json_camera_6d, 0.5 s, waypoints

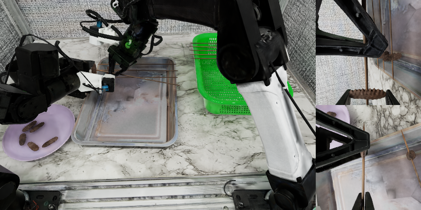R -133 -93 581, -58 63 52, 29 -44 85, 2. L -200 -105 588, 28 -43 86, -11 88 47, 43. Camera 500, -2 -66 -75
{"right": {"position": [-0.133, -0.093, 0.581], "rotation": [-0.765, -0.640, -0.073, 0.289, -0.442, 0.849], "gripper": 0.002}, "left": {"position": [-0.200, -0.105, 0.588], "rotation": [0.955, 0.221, -0.196, -0.105, 0.876, 0.471], "gripper": 0.043}}

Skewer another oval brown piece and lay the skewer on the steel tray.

{"right": {"position": [-0.133, -0.093, 0.581], "rotation": [-0.764, -0.641, -0.073, 0.290, -0.442, 0.849], "gripper": 0.000}, "left": {"position": [-0.188, -0.102, 0.585], "rotation": [0.959, 0.208, -0.194, -0.094, 0.876, 0.473], "gripper": 0.042}}
